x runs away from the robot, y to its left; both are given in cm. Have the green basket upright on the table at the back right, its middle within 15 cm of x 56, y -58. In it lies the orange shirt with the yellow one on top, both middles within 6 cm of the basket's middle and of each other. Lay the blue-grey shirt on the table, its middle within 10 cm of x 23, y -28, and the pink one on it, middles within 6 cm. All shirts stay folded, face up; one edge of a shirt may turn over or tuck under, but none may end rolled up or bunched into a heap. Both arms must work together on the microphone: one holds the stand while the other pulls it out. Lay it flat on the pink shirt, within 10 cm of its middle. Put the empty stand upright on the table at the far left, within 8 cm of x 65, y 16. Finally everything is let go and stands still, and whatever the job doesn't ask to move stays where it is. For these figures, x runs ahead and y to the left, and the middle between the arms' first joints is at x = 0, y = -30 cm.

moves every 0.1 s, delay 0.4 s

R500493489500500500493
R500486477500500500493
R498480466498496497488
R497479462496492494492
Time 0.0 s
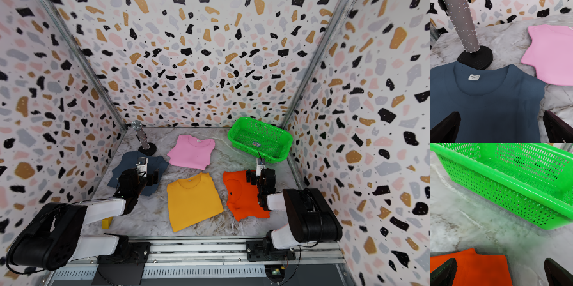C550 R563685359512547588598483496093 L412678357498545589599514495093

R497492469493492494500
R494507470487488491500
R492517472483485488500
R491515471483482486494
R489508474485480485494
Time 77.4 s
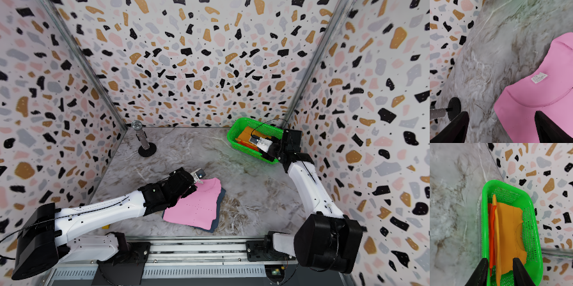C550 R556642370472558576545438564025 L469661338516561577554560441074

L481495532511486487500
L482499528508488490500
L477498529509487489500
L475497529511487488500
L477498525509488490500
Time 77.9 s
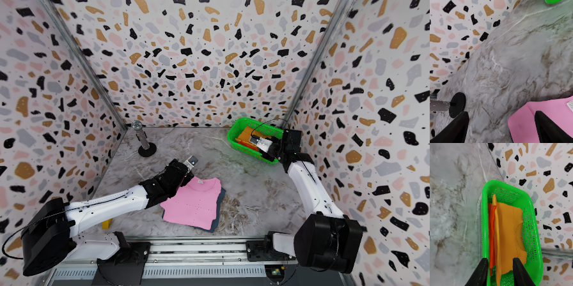C550 R556642370472558576545438564025 L462659351508550586572556460074

L473498526510487490500
L471496527512487489500
L474498523510488490500
L469498524511488490500
L468496524512487489500
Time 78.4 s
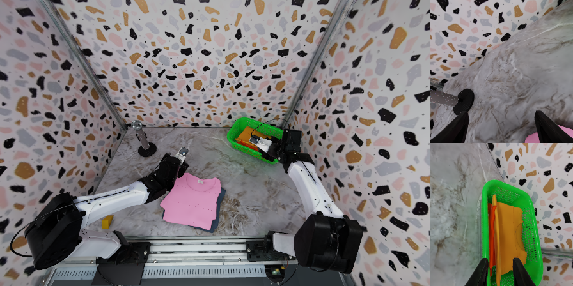C550 R556642370472558576545438564025 L453657361499541591584550479074

L470497521511489490500
L466498520512488491500
L464497519513488490500
L466498517512489491500
L463497517512489491500
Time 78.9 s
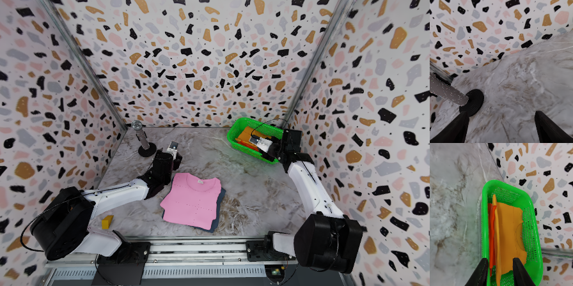C550 R556642370472558576545438564025 L442655370488530594591542498074

L461496516513489491500
L462498514513489492500
L462499513513490492500
L466499512512491493500
L468498511511492493500
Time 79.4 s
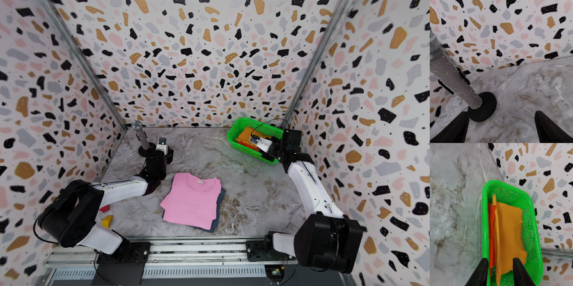C550 R556642370472558576545438564025 L429654377475520595593532517074

L472498509510493494500
L482498507508496496500
L486498506507496496500
L487498506506497497500
L485498507506496497500
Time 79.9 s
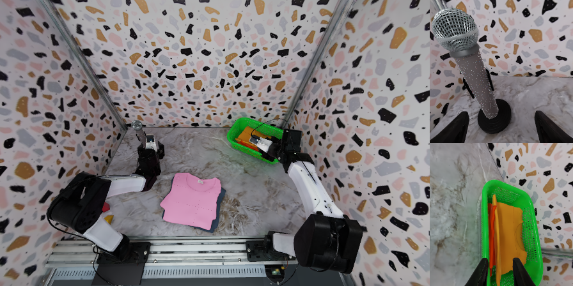C550 R556642370472558576545438564025 L415653381463511592592522534074

L484498507506496497500
L486498507506497497500
L488497507505497498500
L488497507505497498500
L489498507505498498500
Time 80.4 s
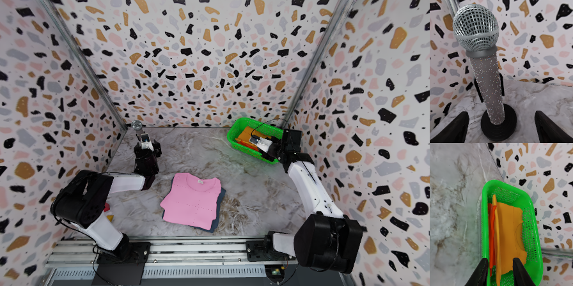C550 R556642370472558576545438564025 L410653383459507591590516539074

L491499506504499498500
L494500505503499499500
L496499504
L497499504
L497500504
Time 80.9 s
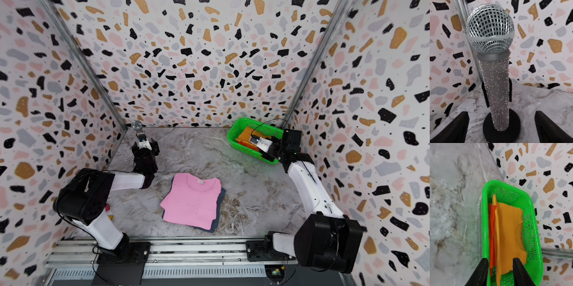C550 R556642370472558576545438564025 L406653384456505590589513543074

L497501504
L497501504
L498500502
L500498501
L501498501
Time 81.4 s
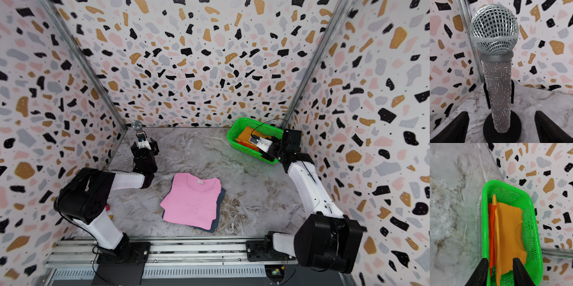C550 R556642370472558576545438564025 L405652384455504589589512544074

hold
hold
hold
hold
L498503503501507501500
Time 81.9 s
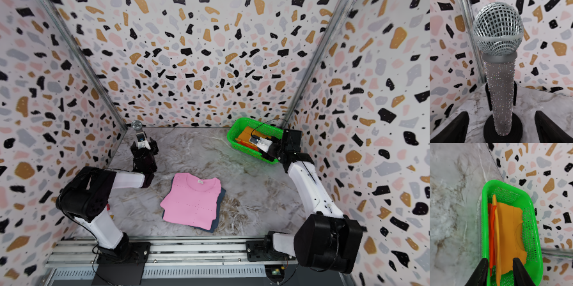C550 R556642370472558576545438564025 L404652385454503589589511545074

L495505507503513502500
L492508512504517502500
L495512514504519503500
L502511513503519504500
L507506512503516503500
L509501511502512503500
